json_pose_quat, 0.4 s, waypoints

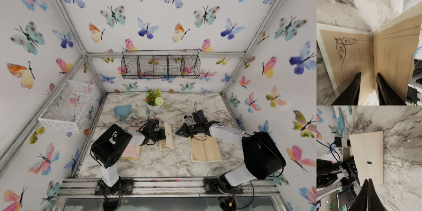R 285 -72 87, 10 77 -63, -10 -63 -77, 0. L 295 3 25, 23 -74 -63, -5 -66 75, 31. Camera -52 60 796, 63 0 -77, -1 -100 0
{"right": {"position": [0.285, -0.072, 0.087], "rotation": [0.427, -0.902, 0.064, -0.023], "gripper": 0.000}, "left": {"position": [0.295, 0.003, 0.025], "rotation": [0.414, 0.902, 0.026, 0.118], "gripper": 0.031}}

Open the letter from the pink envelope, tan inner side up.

{"right": {"position": [0.285, -0.092, 0.151], "rotation": [0.360, -0.917, 0.162, -0.066]}, "left": {"position": [0.289, 0.001, 0.011], "rotation": [0.348, 0.930, 0.048, 0.104], "gripper": 0.052}}
